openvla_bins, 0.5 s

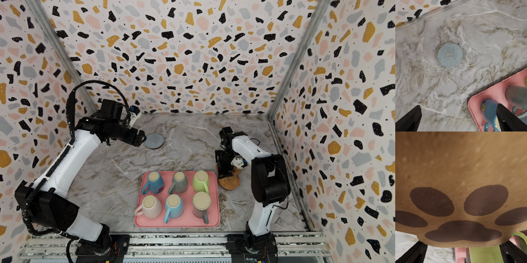R 108 188 917, -26 66 70, 4 74 -68, 89. L -274 16 803, 23 14 96, 91 33 -26, 91. Camera 886, 2 -65 -76

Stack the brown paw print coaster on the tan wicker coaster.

133 141 116 128 129 129 233 128 128 128 128 128 128 254
